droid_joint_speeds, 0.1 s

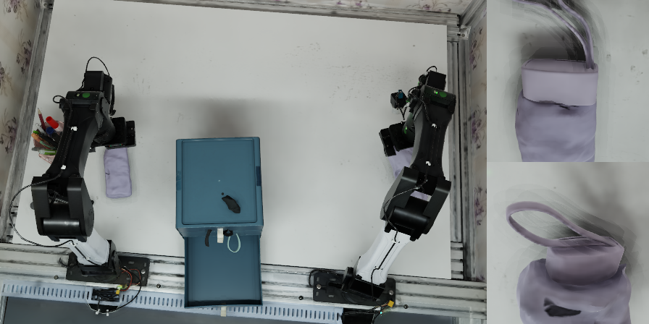R joints -15 119 97 -76 5 -32, 351 -404 79, -13 -4 -99, 32 -95 0, 87. L joints 3 101 75 -68 1 -8, 297 317 84, -6 -3 -100, 21 -98 2, 87. Camera -83 -37 1455, 26 2 -97, 8 -100 0

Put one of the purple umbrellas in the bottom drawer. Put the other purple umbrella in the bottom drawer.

[0.02, -0.04, -0.04, 0.02, 0.04, -0.03, 0.03, 0.00, 0.00, 0.01, 0.00, 0.00, 0.00, 0.02]
